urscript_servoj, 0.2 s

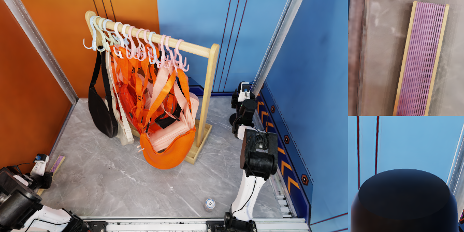R joints -12 118 70 50 -1 -8, 579 -428 220, 98 -20 4, -20 -97 14, 58. L joints 58 89 36 -11 26 54, 229 527 21, 59 10 -80, 0 -99 -13, 0. Camera -108 -91 873, 63 1 -77, 0 -100 -2
servoj([-0.2046, 2.0563, 1.2223, 0.8662, -0.0098, -0.1445]) # right
rq_move(96) # right
servoj([1.0068, 1.5512, 0.6331, -0.1942, 0.4483, 0.9395]) # left
rq_move(255) # left

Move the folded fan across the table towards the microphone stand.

rq_move(99) # right
servoj([1.0002, 1.5250, 0.6592, -0.2452, 0.4353, 0.9343]) # left
rq_move(144) # left
